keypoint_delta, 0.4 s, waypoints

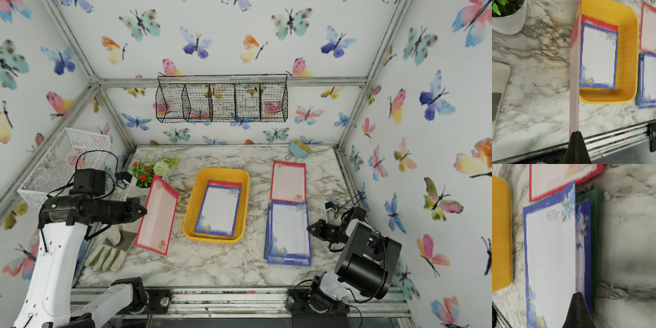R 251 857 365, -56 70 44, 76 65 -6, 1. L -330 631 327, 33 85 42, 94 -34 -6, 1. Camera 901, -1 77 63, 100 1 0

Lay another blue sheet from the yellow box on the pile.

R495507492500501495492496495 L500500500495501500504498500
